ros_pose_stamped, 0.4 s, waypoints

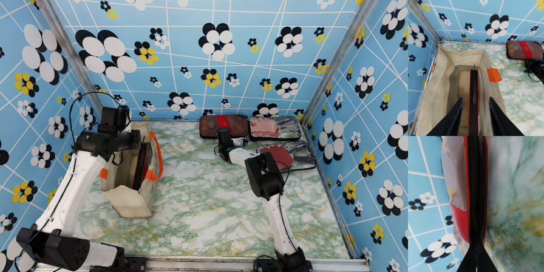R 612 -109 21, 84 -1 -54, -54 -1 -84, 0. L 376 259 305, 66 0 -75, 5 -100 4, 42. Camera -101 -17 914, 63 1 -78, 2 -100 -1
right_pose: {position: {x: 0.6116, y: -0.1091, z: 0.0214}, orientation: {x: -0.621, y: 0.619, z: -0.345, w: 0.333}}
right_gripper: {position: 0.0000}
left_pose: {position: {x: 0.3761, y: 0.2589, z: 0.3045}, orientation: {x: 0.935, y: 0.031, z: 0.354, w: 0.009}}
left_gripper: {position: 0.0415}

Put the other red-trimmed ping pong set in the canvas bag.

right_pose: {position: {x: 0.6178, y: -0.1114, z: 0.0113}, orientation: {x: -0.627, y: 0.612, z: -0.340, w: 0.341}}
right_gripper: {position: 0.0006}
left_pose: {position: {x: 0.3546, y: 0.2648, z: 0.3147}, orientation: {x: 0.959, y: 0.023, z: 0.282, w: -0.004}}
left_gripper: {position: 0.0418}
